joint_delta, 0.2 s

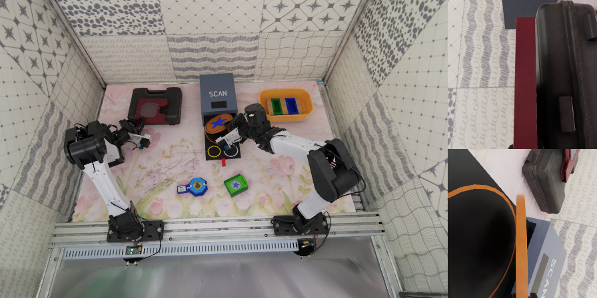R joints 30 90 51 7 -15 -100, 367 -46 150, 57 63 -52, 36 38 85, 6. L joints 20 125 46 72 61 97, 453 318 84, 75 -66 -6, -6 3 -100, 13. Camera -187 -10 941, 49 -2 -87, -4 -100 0

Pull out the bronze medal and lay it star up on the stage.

R501506482522501498494 L500522502523500500487
